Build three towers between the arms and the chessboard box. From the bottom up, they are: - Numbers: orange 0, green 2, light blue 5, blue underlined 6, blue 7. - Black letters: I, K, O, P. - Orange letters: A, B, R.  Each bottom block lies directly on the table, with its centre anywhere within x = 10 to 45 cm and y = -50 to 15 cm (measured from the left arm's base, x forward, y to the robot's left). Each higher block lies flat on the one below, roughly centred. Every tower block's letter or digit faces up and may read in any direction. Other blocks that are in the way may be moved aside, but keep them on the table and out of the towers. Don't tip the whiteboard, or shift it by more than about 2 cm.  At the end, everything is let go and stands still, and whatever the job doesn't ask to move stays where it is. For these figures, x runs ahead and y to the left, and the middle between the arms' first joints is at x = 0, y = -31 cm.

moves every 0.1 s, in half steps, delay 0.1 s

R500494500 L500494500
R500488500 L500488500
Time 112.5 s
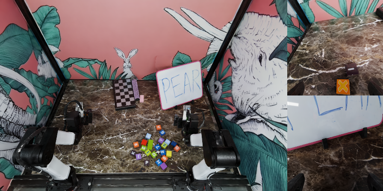C551 R571711378504546589600493500093 L408708377478543588597521514093

R496452493498498501500 L499456496
R492416488498494501500 L498422492498500501500
R475366455494482500500 L493378475493502498500
R459348424485470500500 L490360455484504496500
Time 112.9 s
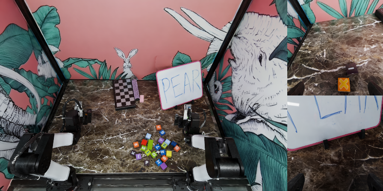C551 R571707377503547588600493500093 L409705375478544587597521514093

R433376369468454496500 L484384417466506491500
R416418328451442495500 L483426391449508487500
R404486300435434491500 L486490371437512482500
R398526285430430488500 L492528363432514479500
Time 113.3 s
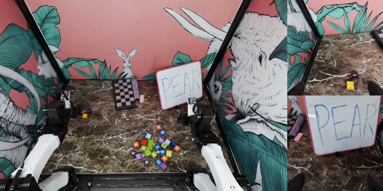C551 R563673362486544589598492519093 L404673367479544588597518514093

R401550280431430484500 L499550359433514475500
R409550280437430482500 L504544362440516471500
R428536304448440483500 L508528379453516471500
R450526333458454482500 L514516392462516473500
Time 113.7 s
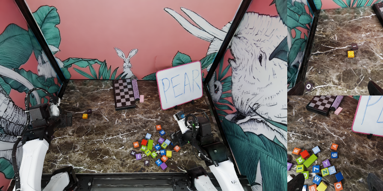C551 R545674332459566563582495558093 L398676348486568572599510510093

R482520389471478483500 L525510425473516478500
R505510434482496488500 L528504451483516484500
R521502478492512492500 L526500472491514490500
R519494495497514497500 L519492485496510495500
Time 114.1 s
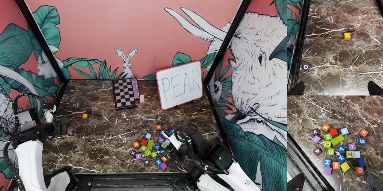C551 R537678314452577542566500575093 L398678338494578562600502507093

R514488498500510500500 L512488492499506498500
R510486499502506501500 L509484495
R508486500 L508484498
R506486500 L506484498
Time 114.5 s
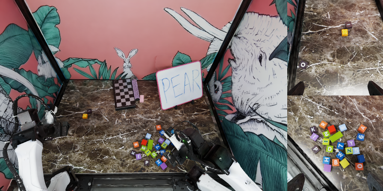C551 R539679313455579543569500572093 L400679336497580560600500504093

R506488500 L506486498
R504492499 L506492498
L504498499
hold
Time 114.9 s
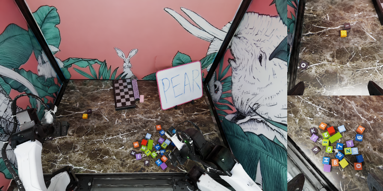C551 R540677313455578544570500571093 L400677336498579561600500503093

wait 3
R501500502498500499500 L499500504
R503500503 L500500508498500499500
R508502508492500492493 L506500529489496499493
R514504513486498487493 L509500549483494498493
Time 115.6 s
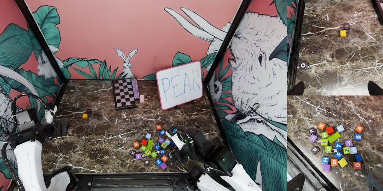C551 R541677314456578545572500570092 L401677337499579561600500502092

R519506516478494479481 L512504573473488499482
R521510515473488476485 L506510583465478499485
R522510513470484475477 L506508590463474502477
R525512510468482475485 L503508588461470502485
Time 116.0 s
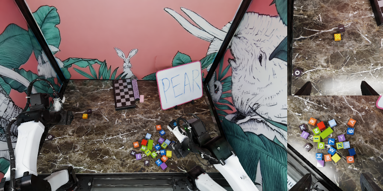C551 R545676319467586540575498566068 L406677350502587549600498500069

R527514507468482475480 L504510584461470502480
R529516507468482474487 L505518579457472501487
R528540505468484474493 L508546575454474500493
R533562508468486474500 L511568570452474499500
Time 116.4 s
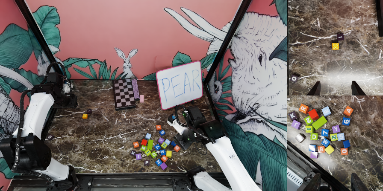C551 R549677324478594525573498568045 L409676369500594534600497508046

R538596508467490472500 L514604567450476499500
R540622510467490472500 L516624566450478499500
R536638511470490473500 L513638556454480500500
R531638516477492477500 L511642547461482500500
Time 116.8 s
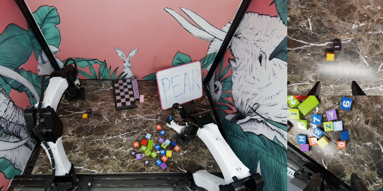C551 R554688326490599510572500570045 L412688384501599517599496515046

R521620515488492485500 L503624520469484502500
R513606511495494491500 L502606506480488501500
R506572509499494496500 L498570494488492503500
R504550505 L498550494493494504500
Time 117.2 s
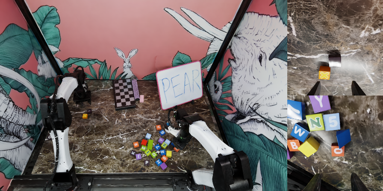C551 R557708328499600500570501571045 L413708391502600502598498521046

R502528501 L497540490491494505500
R504520493 L496534486491494505500
R506518484493496498500 L498534484488496503500
R507518479491498498500 L497534482488496503500
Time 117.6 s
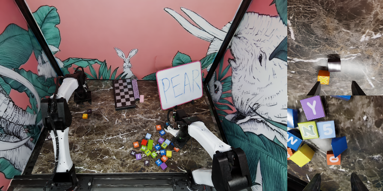C551 R557712331499600504570498572045 L413710392502600504597497522046

R506518478489498499500 L497532482486496504500
R506518476489498499500 L497532480486496504500
R505514480491498498500 L499530482488496503500
R504508484493498498500 L500520484490498503500
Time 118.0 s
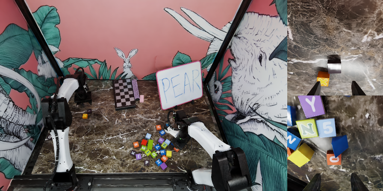C551 R558713329500600502570499572045 L413712392502600502597498523046

R502504491 L497508490495500504500
R500502494 L497500497
R500500494 L497498497
R501500496
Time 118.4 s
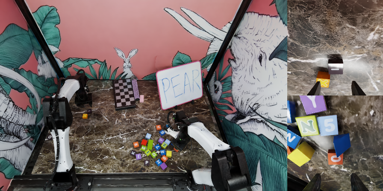C551 R558714329500600501569500572045 L413714390501600499597499524046

hold
hold
hold
hold
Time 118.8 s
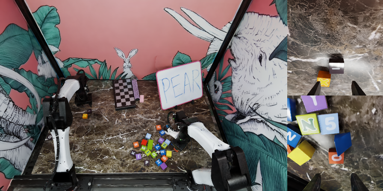C551 R558714328500600500569500572045 L413714390500600498597500524046

hold
R502514499 L503512495502498499500
R506528498501498502500 L506528490
R504542501 L506540492
R502544508 L504534505506498500500
R498538517507498502500 L501522520513496501500
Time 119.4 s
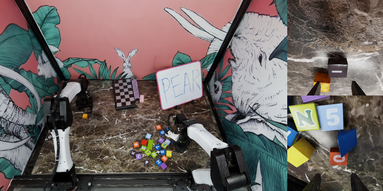C551 R559718326501600497569502573045 L414720386501600493597501524046

R495532520509500502500 L499520521513498501500
R495524520509500502500 L498520515508498500500
R497520519509500502500 L500516515508498500500
R497516518509502502500 L499516513506498500500
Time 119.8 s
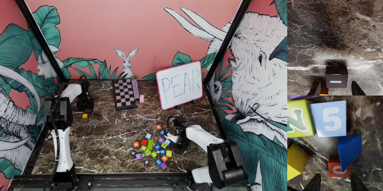C551 R559724326501600496568502573045 L414724387501600496597500525046

R496516516507502502500 L498518509
R497510513507502502500 L500514506
R497506511505500503500 L500512506
R499502511 L499510504
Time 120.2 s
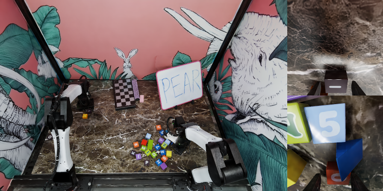C551 R559726326501600498568501573045 L414725388501600498597500525046

R499500511 L499508504
R498500509 L499508504
R498500509 L499508504
R498500507 L499508502
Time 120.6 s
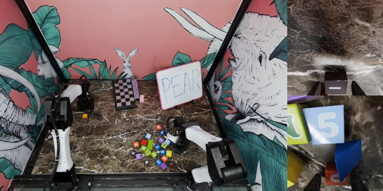C551 R559726327501600498568501573045 L414725388501600498597500525046

R497500505 L501506502
hold
hold
hold
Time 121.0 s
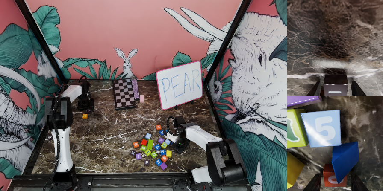C551 R559726328500600500568500573045 L414726389500600499597500525046

hold
hold
R499500498500502500474 L500498500500500500474
R500500500500502500474 L500498500500500500474
R500500500500502500486 L500498500500500500486
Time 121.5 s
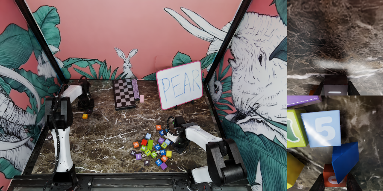C551 R559726328500600500568500573030 L414726389500600499597500526031

R500500500500500500491 L500498500500500500492
R500500500500500500491 L500498500500500500492
R498500501500500500491 L500498500500500500492
R500490500 L500488500
R500480500 L500478500
R498444501 L499442498
R497408503 L500404500
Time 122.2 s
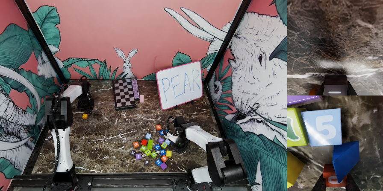C551 R559725327501600499568500573028 L414726388500600498597500526028

R474400518 L513390486502504499490
R457414518 L524390466502506499490
R413454524493502498490 L551416422502512499490
R380480537491504496490 L572438393502518499490
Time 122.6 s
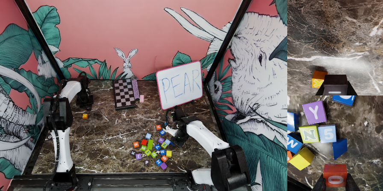C551 R554712332499600503567498574028 L416716387500600498597500524028

R347494561493506498490 L589460370502520499490
R332494577498512499490 L593470379508522498490
R326492585502514501490 L594474387514522498490
R326494583502514501490 L594474389515520496490
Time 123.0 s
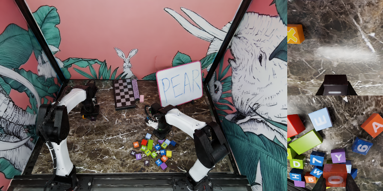C551 R529712342501600499564500577028 L431712363499600492599502510028

R349514568500512500490 L597476391515518496490
R372536556499510498490 L596478389514518496490
R423560529496508495490 L595482385511516495490
R458570514496508495490 L594484383509514495490
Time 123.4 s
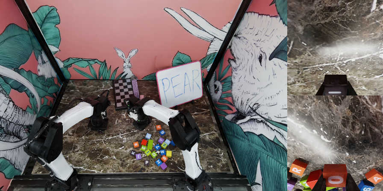C551 R505714354498600501566500575028 L445710345498600495600501496028

R483554505499506496490 L592490382507512496490
R486534508 L593496379507512496490
R489524507 L581522393507506496490
R492526502 L568546409505502495490
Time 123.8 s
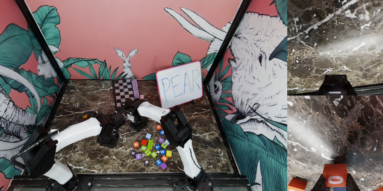C551 R501723356500600499568500573029 L464711321497600497598502479028

R494524500 L544564449505496495490
R496520499 L532574479506492492490
R496514499 L521558501506492492490
R496512499 L519538507506494492490
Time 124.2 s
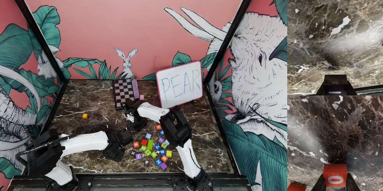C551 R500725356500600500569500573029 L469721310496600496597503476028

R498512499 L520518511508496490490
R497512497 L515514508506498492490
R498510499 L505510505
R499506498 L503506503
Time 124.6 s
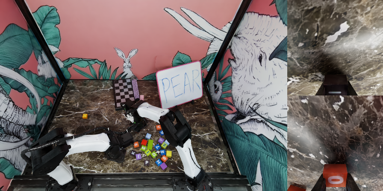C551 R500725356500600500569500573029 L471725310499600498598501478029

hold
hold
hold
hold
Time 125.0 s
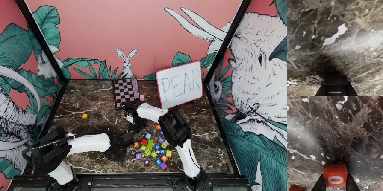C551 R500726355500600499569500573029 L472726311500600499598500478029

hold
hold
hold
R501500502500500500526 L498498501500500500527
R501500502500500500526 L498498501500500500527
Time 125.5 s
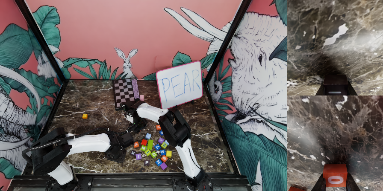C551 R500726355500600499569500573029 L472726311499600499598500478029

R500500500500500500517 L498498501500500500518
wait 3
R500490500 L501486502
R500480500 L500476500
R507442502500502500500 L494440502
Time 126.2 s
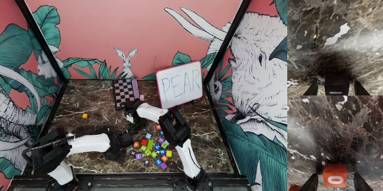C551 R500726355500600499569500573053 L471726311499600499598501478054

R514406505500506500500 L491406505
R543392513502524501500 L457398518
R576390519503542503500 L419410522500504500500
R623412526502566501491 L362450527495508505500
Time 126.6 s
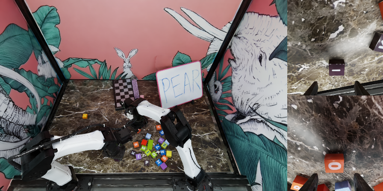C551 R502719356501600498572500570053 L469714313503600502598498479054

R655442528502582499491 L336478528494514508500
R648472520499580498495 L321500526491520511495
R627484517500572500500 L325502527491526506495
R577494516505550503500 L334502531493532504494
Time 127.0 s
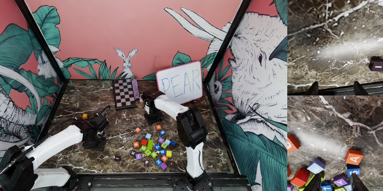C551 R525713361502600497593499537045 L443709320501600502599499486051

R541502514507532504500 L337500534494536502500
R513502511510516506500 L342502535496540499500
R501498510510508506500 L341500541498540499500
R497488511510506506500 L343496553501540498500
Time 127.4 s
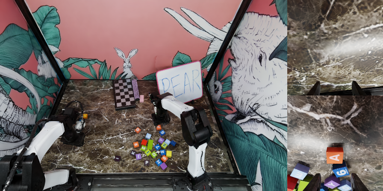C551 R533716361503600495598498521045 L414710325500600498599500484047

R497482511510504506500 L340492567506540498500
R499480511507504504500 L337492570508538498500
R500480506507502504500 L336494568508536498500
R500478506505502503500 L354498559508530500500
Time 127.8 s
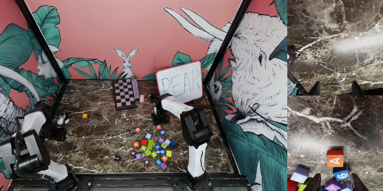C551 R532717361502600497598499520045 L387709332500600496597499476047

R502478506505502503500 L373502551506528500500
R502480506505502503500 L419516537504522499500
R501482504505502503500 L451528526503518497500
R501486504 L481530514503514497500
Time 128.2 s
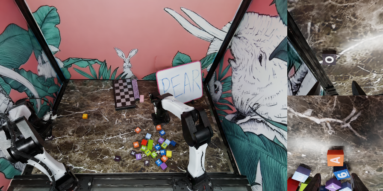C551 R532716362501600498598499520045 L368711339499600498595500468047

R502494501 L489524513503508497500
L492516510503506497500
L496516507
L497514505
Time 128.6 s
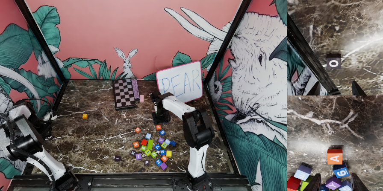C551 R532714362501600500598499519045 L366713340499600498593501464047

L499512504
L499512504
L499512504
L499510504
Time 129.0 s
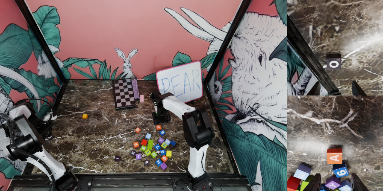C551 R533714362501600499598499519045 L366713340499600498593500464047

L499504504
L502500506
L502498506
L501498504
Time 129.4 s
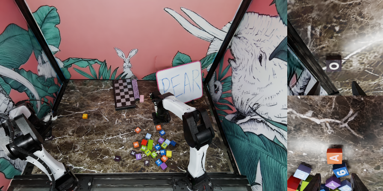C551 R533714362501600499598499519045 L366715340500600498593499463047

hold
hold
hold
R496516501500502500500
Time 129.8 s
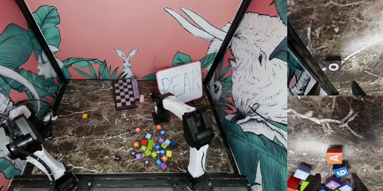C551 R532714362501600499598499519045 L366715340501600498593498463047

R494530502500504500500
R496544501
R498556499
R498562494
R498558494
